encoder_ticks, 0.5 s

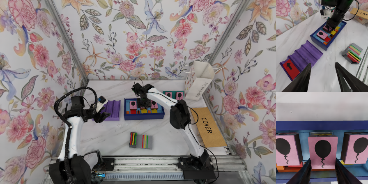R joints 42 137 125 -71 7 38, 383 9 80, 17 -1 -99, 4 -100 2, 54. L joints 17 63 53 -53 44 53, 264 260 211, 52 -58 -63, -74 -67 0, 62. Camera -135 57 881, 64 0 -77, -1 -100 0
2526,3609,3473,1238,2131,2484,54,2236,2768,2652,1450,2552,2652,62

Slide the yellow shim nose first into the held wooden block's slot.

2526,3602,3432,1279,2128,2485,40,2236,2768,2652,1450,2552,2652,62
